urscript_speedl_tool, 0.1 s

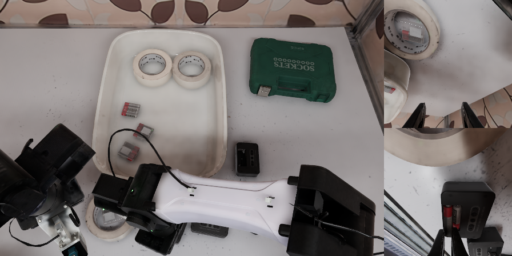R -27 683 111, 7 99 -8, 40 5 91, 7. L -230 585 158, -15 96 24, -85 0 -53, 46. Camera 729, 3 88 47, 100 -4 0

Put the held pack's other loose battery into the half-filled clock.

speedl(in_tool([0.000, 0.004, 0.001, 0.00, 0.00, 0.00]), a=5) # right
rq_move(249) # right
speedl(in_tool([0.000, 0.000, 0.000, 0.00, 0.00, 0.00]), a=5) # left
rq_move(130) # left
